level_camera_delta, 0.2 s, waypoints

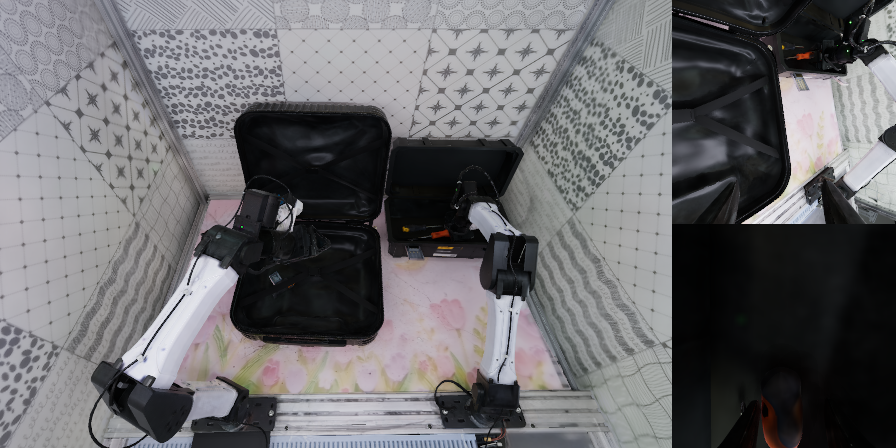R 422 865 652, 12 94 32, 17 29 -94, 44. L -46 583 398, 65 65 39, 75 -64 -17, 55. Camera 895, 0 78 62, 100 0 0

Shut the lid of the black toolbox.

R501404496507501499502 L500500500500500500501
